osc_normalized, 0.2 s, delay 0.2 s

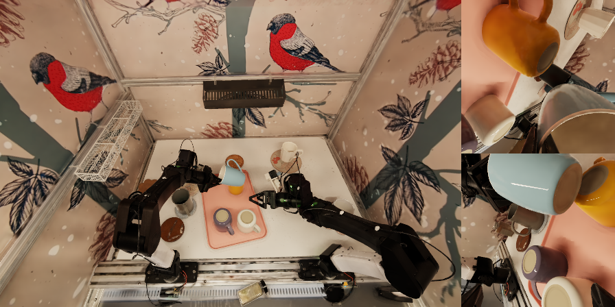R 232 -36 167, 25 90 -35, 44 -43 -79, 93. L 317 109 162, 11 -84 -54, 50 -42 76, 5. Camera -124 59 873, 65 0 -76, -2 -100 -2

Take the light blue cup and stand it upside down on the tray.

[0.071, -0.110, 0.060, 0.179, 0.055, -0.092, -1.00, -0.045, -0.109, -0.001, -0.157, 0.007, 0.030, 1.00]
